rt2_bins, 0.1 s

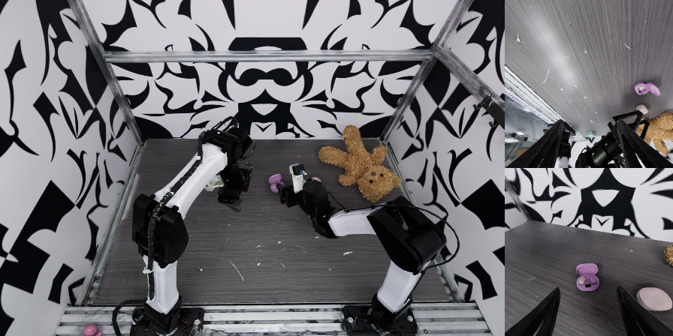R 423 -71 110, 86 36 -36, 37 -93 -3, 75. L 310 98 187, -7 -20 -98, 95 -31 0, 76. Camera -115 73 879, 62 -1 -78, -1 -100 1

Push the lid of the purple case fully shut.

0 128 128 127 127 129 128 50 128 128 128 128 128 128 50
